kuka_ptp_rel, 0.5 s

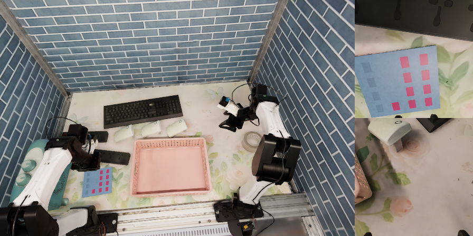R joints -17 97 79 -60 -40 -72, 361 -297 161, 33 58 -75, 87 -50 0, 73. L joints -2 72 55 -69 3 1, 205 289 109, 7 -5 -100, -5 -100 5, 24. Camera -119 -46 904, 57 -4 -82, -9 -100 -1

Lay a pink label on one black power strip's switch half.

R: GRIP(72.8)
L: PTP_REL {A1 1.22, A2 -0.52, A3 -0.73, A4 -0.14, A5 -0.59, A6 0.22}
L: GRIP(24.0)
